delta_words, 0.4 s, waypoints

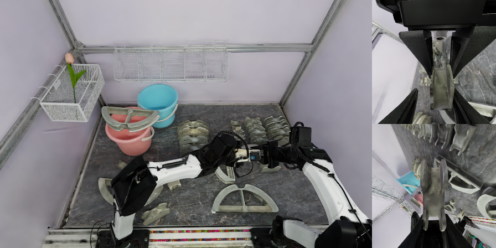R 282 674 408, -64 61 47, 7 66 -75, 32. L 241 672 418, 77 40 49, 10 68 -73, 57. Camera 864, 0 77 64, 100 0 0

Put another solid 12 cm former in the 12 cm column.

R right 9 up 10 away 14 tipaway 4 ccw 1 tipleft 1 close 32 L left 33 down 5 near 21 tipnear 2 tipleft 4 open 1
